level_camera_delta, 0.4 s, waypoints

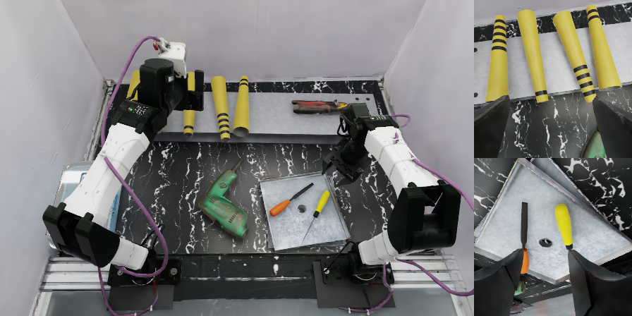R 282 822 428, -3 99 10, 71 9 -69, 47. L -150 618 578, 14 43 89, 99 0 -16, 88. Camera 940, -1 86 51, 100 1 0

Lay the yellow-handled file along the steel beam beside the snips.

R493520472497487493499 L500500500500500500501
